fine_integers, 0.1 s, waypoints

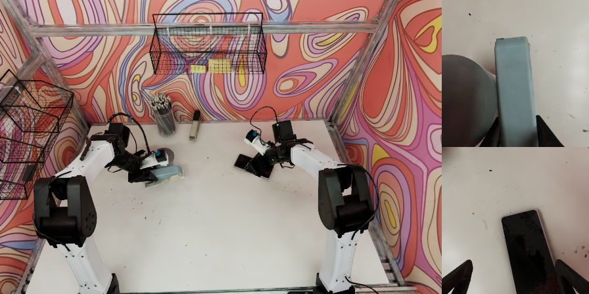R 465 -143 74, 37 51 -78, 77 -63 -5, 92. L 398 227 95, 15 -49 -86, -98 -15 -9, 36. Camera -103 -13 864, 63 0 -78, -1 -100 -1
46542,-14290,7384,-24414,-11279,-8248,9158,39838,22736,9480,20840,-18469,6654,3602

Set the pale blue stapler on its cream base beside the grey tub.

46169,-15347,5642,-23925,-12574,-7029,9234,36292,24210,7747,20149,-18948,4314,0
